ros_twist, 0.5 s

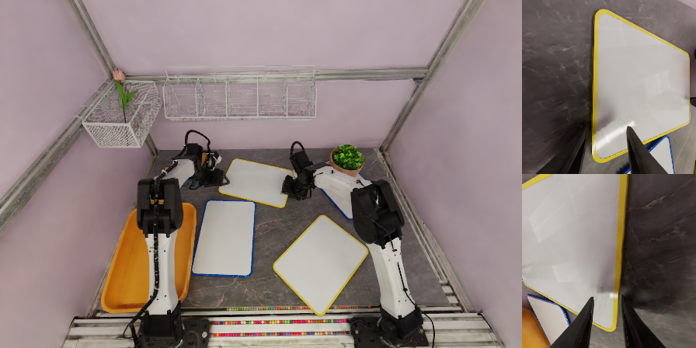R 479 -56 21, 26 35 -90, -24 -88 -41, 34. L 540 220 25, 29 -51 -81, -26 -85 45, 48. Camera -45 56 793, 63 -1 -77, -1 -100 0

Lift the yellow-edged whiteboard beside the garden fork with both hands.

right_twist: {linear: {x: 0.000, y: 0.000, z: -0.009}, angular: {x: 0.00, y: 0.01, z: 0.00}}
right_gripper: {position: 0.034}
left_twist: {linear: {x: 0.000, y: 0.000, z: 0.000}, angular: {x: 0.00, y: 0.00, z: 0.00}}
left_gripper: {position: 0.048}
